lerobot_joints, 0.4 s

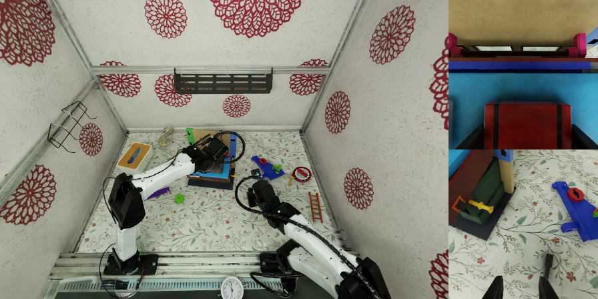R joints 31 52 29 -19 15 10, 265 -194 134, 76 15 -63, 23 -97 5, 30. L joints -47 114 102 -52 -18 -36, 369 -8 165, 53 -7 -85, -13 -99 1, 70. Camera -130 -64 879, 64 0 -77, -1 -100 0
{"right_j1.pos": 31.2, "right_j2.pos": 52.5, "right_j3.pos": 28.5, "right_j4.pos": -19.2, "right_j5.pos": 15.1, "right_j6.pos": 10.1, "right_grip.pos": 32, "left_j1.pos": -46.5, "left_j2.pos": 114.1, "left_j3.pos": 101.5, "left_j4.pos": -52.5, "left_j5.pos": -18.4, "left_j6.pos": -36.0, "left_grip.pos": 75}

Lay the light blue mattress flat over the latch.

{"right_j1.pos": 31.2, "right_j2.pos": 52.5, "right_j3.pos": 28.5, "right_j4.pos": -19.2, "right_j5.pos": 15.1, "right_j6.pos": 10.1, "right_grip.pos": 32, "left_j1.pos": -46.5, "left_j2.pos": 113.9, "left_j3.pos": 100.7, "left_j4.pos": -51.1, "left_j5.pos": -19.1, "left_j6.pos": -35.7, "left_grip.pos": 31}
